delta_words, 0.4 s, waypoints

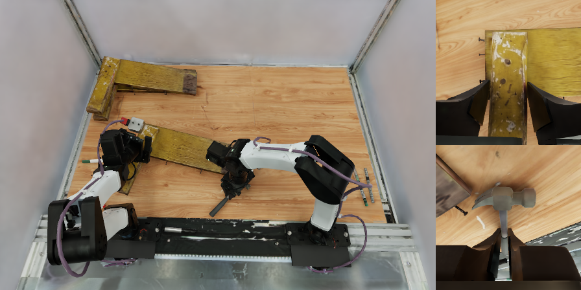R 37 917 305, 3 100 -3, 72 -4 -69, 10. L -283 878 477, 21 53 82, 96 6 -28, 58. Camera 934, -1 88 48, 100 1 0

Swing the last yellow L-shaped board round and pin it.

R left 21 up 1 away 9 tipaway 1 ccw 1 tipleft 1 close 10 L left 10 down 21 near 19 tipnear 5 ccw 2 tipleft 2 close 41
